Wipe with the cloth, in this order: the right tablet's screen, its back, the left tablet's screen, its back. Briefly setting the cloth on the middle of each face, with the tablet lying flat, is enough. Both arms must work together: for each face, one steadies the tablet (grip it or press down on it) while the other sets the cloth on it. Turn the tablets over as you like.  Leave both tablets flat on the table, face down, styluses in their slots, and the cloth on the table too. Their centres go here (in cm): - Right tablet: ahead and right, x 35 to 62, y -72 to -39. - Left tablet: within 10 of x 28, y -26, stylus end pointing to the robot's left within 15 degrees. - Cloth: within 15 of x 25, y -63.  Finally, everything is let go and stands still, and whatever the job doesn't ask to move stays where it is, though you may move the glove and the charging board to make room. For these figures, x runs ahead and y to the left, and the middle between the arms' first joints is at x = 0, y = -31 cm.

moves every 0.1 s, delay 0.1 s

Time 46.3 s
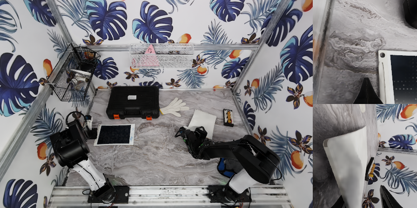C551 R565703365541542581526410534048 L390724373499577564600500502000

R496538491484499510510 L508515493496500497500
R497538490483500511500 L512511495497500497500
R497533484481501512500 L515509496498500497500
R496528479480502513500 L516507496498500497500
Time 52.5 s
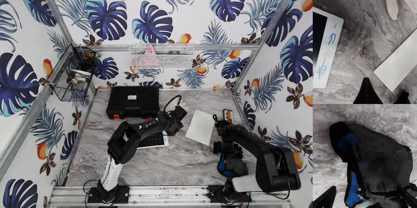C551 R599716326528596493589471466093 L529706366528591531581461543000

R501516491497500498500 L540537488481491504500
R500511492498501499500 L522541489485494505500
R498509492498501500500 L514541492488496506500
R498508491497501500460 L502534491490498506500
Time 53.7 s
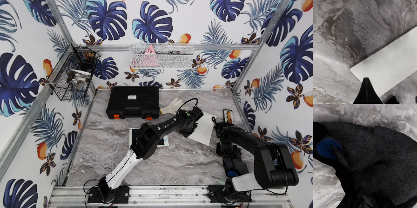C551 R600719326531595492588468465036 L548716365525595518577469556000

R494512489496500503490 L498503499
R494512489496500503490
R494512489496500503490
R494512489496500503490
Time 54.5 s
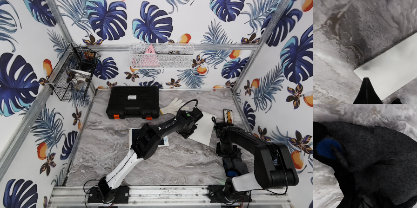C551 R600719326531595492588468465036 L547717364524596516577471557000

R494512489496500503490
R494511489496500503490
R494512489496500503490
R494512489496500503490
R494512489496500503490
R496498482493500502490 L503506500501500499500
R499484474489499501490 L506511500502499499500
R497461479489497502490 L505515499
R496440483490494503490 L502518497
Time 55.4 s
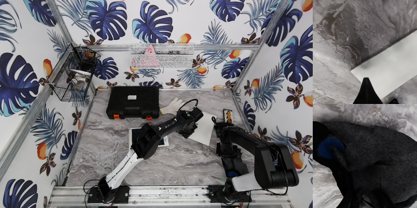C551 R600717324530595490589468466036 L548717365526595518576469557000

R488432509497486507490 L499518496
R480434524500478512490 L499515497500501501500
R469459540499468516490 L497516496499501502500
R462482552498462520490 L494518494498501504500
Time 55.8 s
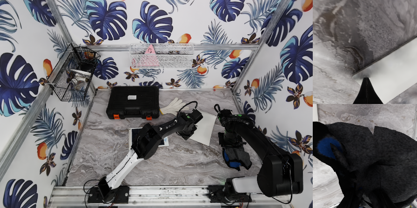C551 R596696334523597500594477476036 L548721364525595517576470557000

R459501553493459521490 L489524490497501506500
R458506554492458522490 L486528487495501508500
R459502556493459523490 L486527488495501508500
R459499557493460523490 L486526488496501507500
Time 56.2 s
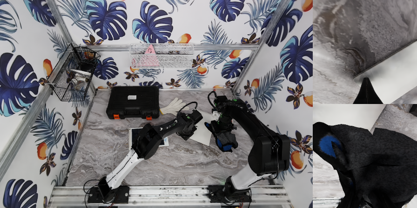C551 R585694355504600500599496514036 L548722364525595517576470557000

R463504554492463520490 L487526488496501507500
R467511549491467518490 L487526488496500507500
R473526539492474514490 L486526488495500508500
R478538532494480511490 L486526488496501508500
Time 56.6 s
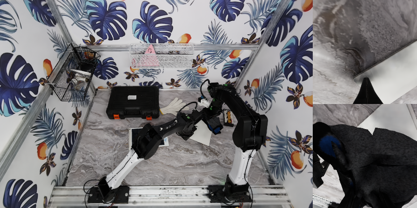C551 R574696379487599497588513546036 L548722364525595517576470557000

R485544517495487507490 L487526488496501507500
R489545510497493505490 L487526489496501507500
R492542502498496503490 L487526488496501507500
R494542496497498502490 L486526488496501508500
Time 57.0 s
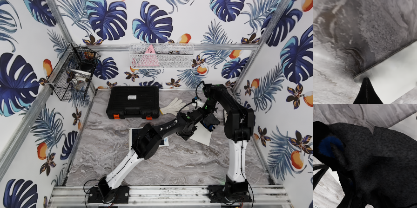C551 R571708387482598491581519555036 L548722364525595517576470557000

R496541489494499501490 L486526488495501508500
R498539486491499499490 L486526488495501508500
R500537485490499498490 L487526488496501507500
R502538482489499498490 L488526489496501507500
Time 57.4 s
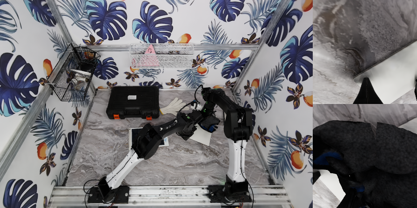C551 R570716387482598492580519556036 L548722364525595517576470557000

R503537480488499498490 L487526489496500507500
R504539479488499498490 L487526488496500507500
R503537478487499498490 L487526488496501508500
R503537478487499498490 L486526488496501508500
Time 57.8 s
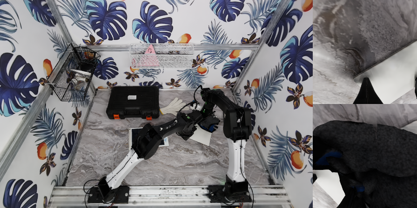C551 R570717388484598492580518557036 L548722364525595517576470557000

R503536477487500498490 L486526488496501508500
R503535477487500498490 L487526488496501507500
R503535476487500499490 L487526488496501507500
R502535476487500499490 L487526488496501508500
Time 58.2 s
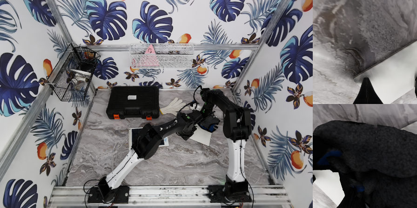C551 R570718388484598493580517558036 L548722364525595517576470557000

R502535476486500499490 L486526488495501508500
R502534476486500499490 L486526488496501508500
R502534476486500499490 L487526489496501507500
R502534476486500499490 L487526489496501507500
R502528482489500497490 L479538482493501512500
R503522489491500495490 L469552475489500516500
R497519493492501496490 L470551476489500516500
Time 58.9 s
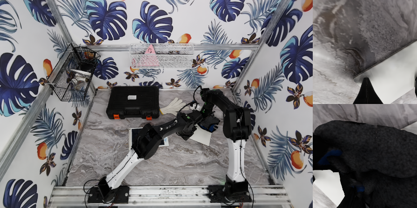C551 R570718388485599493580517558035 L548722364525595517576470557000

R490517497493502497490 L471550476490501515500
R482516497494502498490 L471550477490501515500
R474516497494502500490 L471550476490501515500
R468516495495501501490 L471550476490501515500
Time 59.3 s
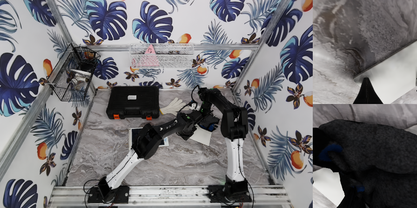C551 R570718389490599491581514557035 L548722364525595517576470557000

R463515495495499503490 L471550476490501515500
R467515494496499504490 L471550476490501516500
R474515494495500505490 L471550477490501516500
R484513494496500504490 L471550477490501516500
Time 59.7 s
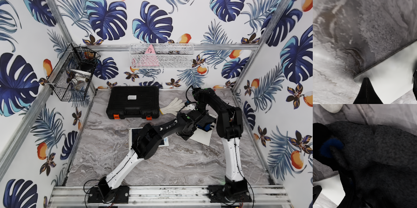C551 R563719390492599490581512558035 L548722364525595517576470557000

R491512495496501504490 L471550477490501516500
R492511495496501503490 L471550476490501516500
R492511495496501503490 L471550476490501516500
R492511495496501503490 L471550477490501516500
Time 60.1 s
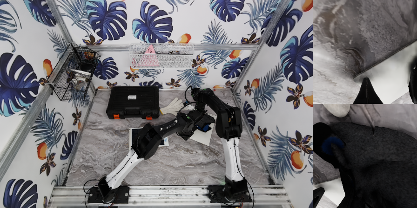C551 R562720390491599490580513558035 L548722364525595517576470557000

R493510495496501503490 L471549477490501516500
R493510495497500503490 L471550476490501516500
R493510495497500503490 L471550477490501516500
R493510494496500503490 L471550477490501516500
R493510493496500503490 L471550477490501516500
R493510494496500503490 L471550477490501516500
R493510494496500503490 L471549477490501515500
R493510494496500503490 L471550477490501516500
R493509494496500503490 L471550476490501516500
R493509494497500503490 L471550477490501516500
R493509494497500503490 L471550476490501516500
R493509494497500503490 L471549477490501515500
R493509493496500502490 L471550477490501516500
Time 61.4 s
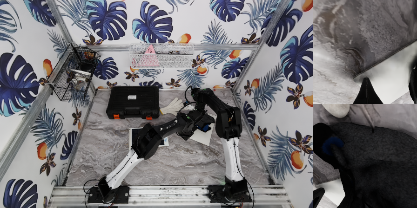C551 R562720390490599490581514557035 L548722364525595517576470557000

R494509493496500502490 L471550476490501516500
R495509493496500502490 L471550477490501516500
R495509494497500502490 L471550477490501516500
R495509494497500502490 L471550477490501515500
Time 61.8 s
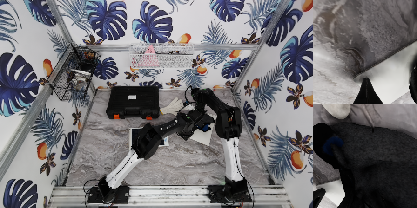C551 R561720390489599490581515557035 L548722364525595517576470557000

R495509494496500502490 L471550476490501515500
R495509493496500502490 L471550476490501516500
R495509493496500502490 L471550477490501516500
R495509494497500502490 L471550477490501516500
R495509494497500502490 L471550476490501516500
R495509494496500501490 L471550477490501516500
R495508493496500501490 L471549477490501516500
R495508493496500501490 L471550477490501516500
R495508495497500502490 L471550477490501516500
R495508495497500502490 L471550477490501516500
R495508495497500502490 L471550476489501516500
R495508494497500501490 L471550476490501516500
R495508494497500501490 L471550476490501516500
R495508494497500501490 L471549477490501516500
R509512495498499498490 L471550477490501516500
R522515495500499494490 L471550477490501516500
R530516492499499494490 L471550477490501516500
R537518490497499494490 L471550477490501516500
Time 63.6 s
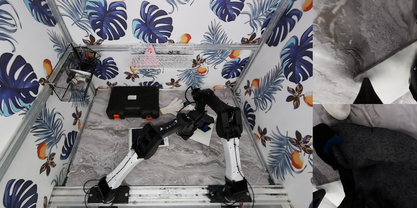C551 R561720390488599491581515557034 L548722364525595517576470557000

R542521489495499493490 L471550477490501516500
R550524487493500491490 L471550477490501516500
R548523486493500488490 L471550477489501516500
R547523486493500485490 L471550476490501516500
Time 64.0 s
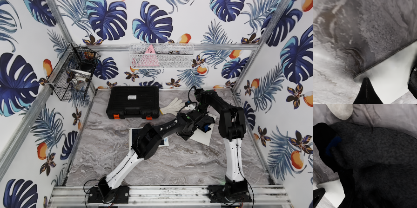C551 R562720390480598492579520558034 L548722364525595517576470557000

R547523486493500483490 L471550476490501516500
R547523486493500482490 L471550477490501515500
R546523486493500481490 L471550476490501515500
R547523486493500481490 L471550476490501515500
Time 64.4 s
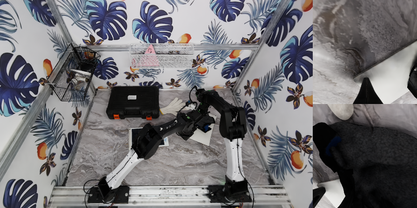C551 R562721390477597492578523558034 L548722364525595517576470557000

R547523486493500481490 L471550477490501515500
R546523486493500481490 L471550477490501516500
R532513490495501483490 L471550476489501516500
R518503493498501485490 L471550477489501516500
R519498493499500487490 L471550477490501516500
R522494493501499488490 L471550476490501515500
R535495489501499489490 L471550476490501515500
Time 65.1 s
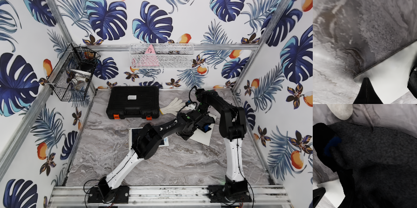C551 R562720390478597492579522558034 L548722364525595517576470557000

R546495484501499489490 L471550477490501515500
R546500481499499488490 L471550476490501516500
R547506480496500488490 L471550476490501516500
R539512482495500487490 L471550477489500516500
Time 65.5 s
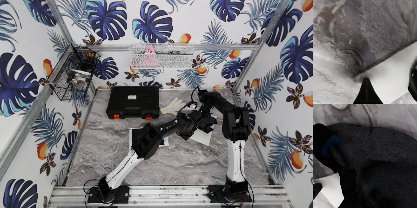C551 R565720388478597495578521559033 L548722364525595517576470557000

R536517481493500486490 L470550477489500516500
R537524477490500485490 L470550477489501516500
R538531474488500484490 L470550477490501516500
R538530474488500484490 L470550476490501516500
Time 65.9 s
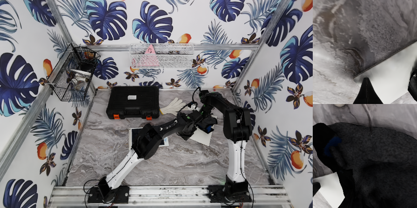C551 R565720388477597496578521559033 L548722364525595517576470557000

R538530474488500484490 L470550476489501516500
R538530474488500484490 L470550477489501516500
R538530474488500484490 L470550477490501516500
R537530474487500484490 L470550477490501516500
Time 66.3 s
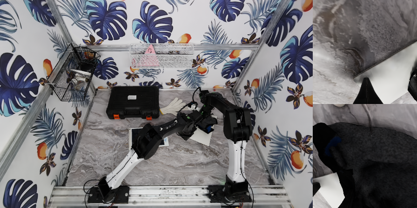C551 R565720388476597496578521559033 L548722364525595517576470557000

R537530474487500484490 L470550476489500516500
R538530474487500484490 L470550477489500516500
R538530474487500484490 L470550477490501516500
R537522474488500484490 L470550477490501516500
R536516474488501484490 L470550477489501516500
R536500473488501485490 L470550476489501516500
R535484473488501486490 L471550476490501515500
R530461479491502486490 L473545479491500514500
R523439489496502488490 L476541481492501513500
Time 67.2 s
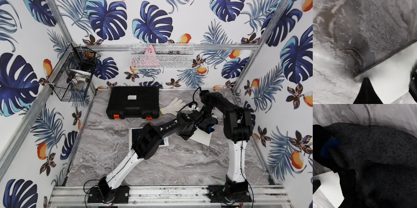C551 R567719386479598493578521558033 L548722364525595517576470557000

R516445496500501491490 L481532485493501510500
R514461496501501493490 L486524488495501508500
R514479488499501494490 L491514491497501505500
R513483489499501494490 L495504494499502503500
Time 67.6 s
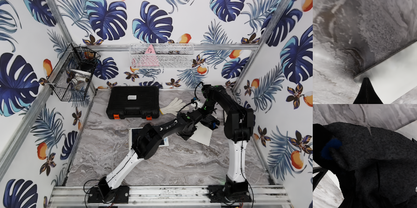C551 R570709387483598492580519557033 L548722364525595517576470557000

R513483493501501494490 L488488495500506501500
R513483493501500494490 L482472496501509500500
R495462489499506497490 L460462496502514499500
R475443486498513500490 L444451497503517497500
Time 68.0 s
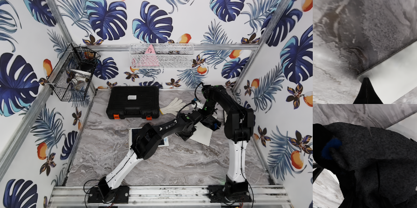C551 R571708384486598489581518556033 L545722362524596515579472554000

R447449491501517504490 L428454501504519496500
R426465494504518508490 L428460506506520493500
R417485489503518510490 L427475501506522494500
R416495491503519510490 L426486495504523496500
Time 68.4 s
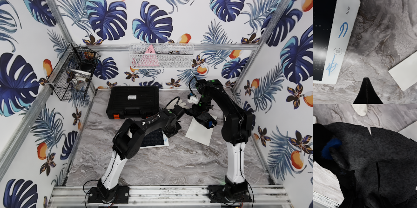C551 R556695382483598494587518546033 L520713361524596510586474544000

R419498494504520510490 L426489492504524496500
R419496496506521510490 L427487493504524496500
R419494497508521511490 L426485494505524495500
R418493497509521510490 L426486493505524495500
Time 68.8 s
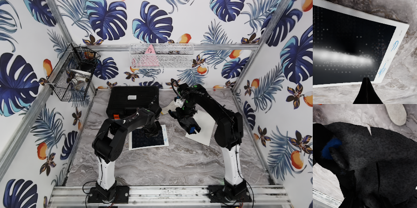C551 R531696375477597497592522533033 L493713360526596504592474531000

R419492497511521510490 L427490492505523496500
R420492498512521508490 L430492492504521497500
R420494500513519508490 L444501493504518498500
R420496503513518507490 L456509494505514498500
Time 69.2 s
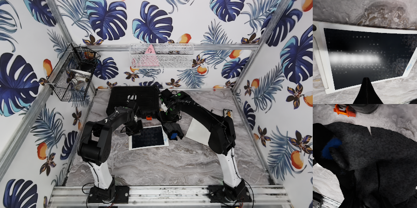C551 R507694368472596507594526520033 L467712361529596503594471518000

R431510506512515506490 L471513491503510498500
R443524507509512504490 L480513491501506497500
R463530506506508501490 L492506496502505497500
R471527508505505501490 L497504497502504497500
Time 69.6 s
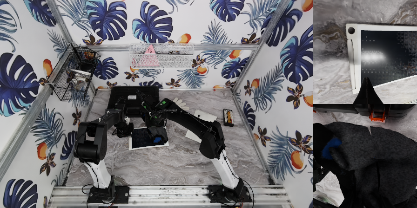C551 R487696364470594518595528513032 L456716359528596500595472513000

R480516510505503502490 L502503496501504498500
R484507511506502503490 L502503495501503498500
R486503512505501503490 L502503494
R487504511505501503490 L502502494
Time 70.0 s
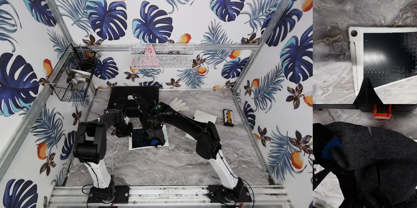C551 R484700364471594519596527511032 L455716359529596501595471511000

R488504510504501502490 L502500496
R489505509504500502490 L501497499
R490505507504500502490 L501497501
R493504504 L500497500
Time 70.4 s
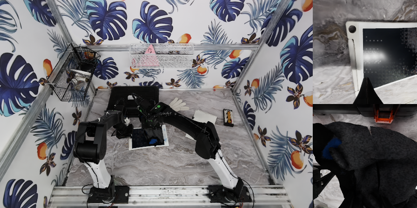C551 R482700366470593522595528510032 L455718358530595500595470509000

R496503502 L500497501
R499504500 L500496501
R502505499 L500496501
R503505499 L500497501
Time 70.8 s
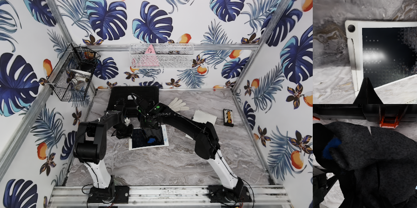C551 R480700367468592524595530512032 L456717358530595500595470509000

R503505498
R502503499
R502501499
hold
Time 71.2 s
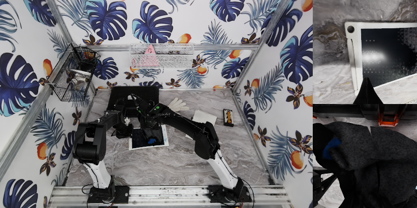C551 R481701366469592524595529511032 L456717358531595501595469509000

hold
R500499501 L499507502
R498498502 L499514504501499500500
R494507506501500502490 L499516503
R489515509502500503490 L499518500
R489524509503500504490 L498516500
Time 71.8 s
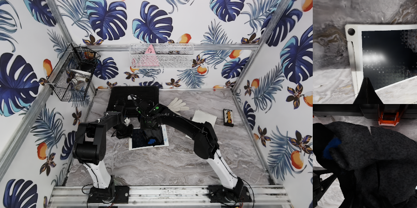C551 R480703367469592523595529511032 L456718358531595503595469508000

R490534508502500503490 L498516500497500500500
R495539504 L497517497496500501500
R497537503500500501490 L497518495495500501500
R509542493495500495490 L496517493495500502500
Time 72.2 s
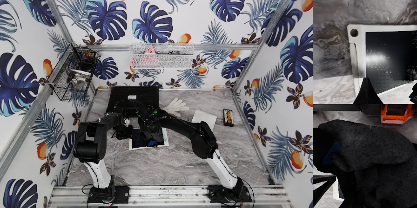C551 R479712368469592524595529511032 L455720358531595503595469509000

R519546484490500489490 L495517491494500503500
R526547479488500486490 L495515492495500503500
R531549475486500484490 L496513494496500503500
R534553472485499483490 L496511496496500502500
